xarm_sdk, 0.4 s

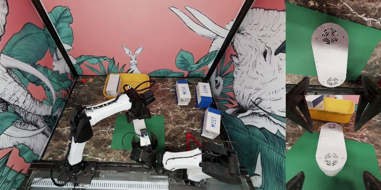R 180 -49 107, 87 26 -41, 29 -96 1, 95. L 268 -22 139, 6 -7 -100, 28 -96 8, 91. Camera -106 -73 878, 60 5 -80, 8 -100 0
right.set_servo_cartesian([180.3, -48.9, 107.1, 178.9, -65.5, 17.7])
right.set_gripper_position(850)
left.set_servo_cartesian([268.0, -21.8, 138.9, 175.1, -2.5, 16.5])
left.set_gripper_position(812)

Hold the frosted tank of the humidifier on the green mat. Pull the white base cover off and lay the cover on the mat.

right.set_servo_cartesian([180.3, -49.0, 107.2, 178.9, -65.5, 17.7])
left.set_servo_cartesian([266.3, -19.4, 142.6, 175.2, -2.2, 16.7])
left.set_gripper_position(810)
